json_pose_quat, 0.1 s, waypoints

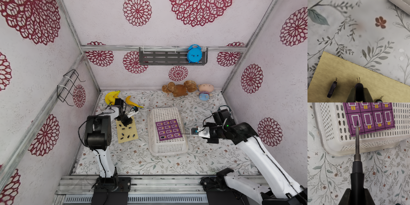R 212 -192 209, 37 33 -87, 93 -5 38, 15. L 401 248 29, 23 -33 -92, -79 -61 3, 9. Camera -126 81 886, 64 -1 -77, -1 -100 1
{"right": {"position": [0.212, -0.192, 0.209], "rotation": [0.017, 0.677, 0.689, 0.256], "gripper": 0.015}, "left": {"position": [0.401, 0.248, 0.029], "rotation": [0.102, 0.879, -0.431, 0.178], "gripper": 0.009}}

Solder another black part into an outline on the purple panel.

{"right": {"position": [0.212, -0.192, 0.208], "rotation": [0.023, 0.677, 0.690, 0.255], "gripper": 0.000}, "left": {"position": [0.371, 0.206, 0.121], "rotation": [0.111, 0.847, -0.488, 0.178], "gripper": 0.005}}
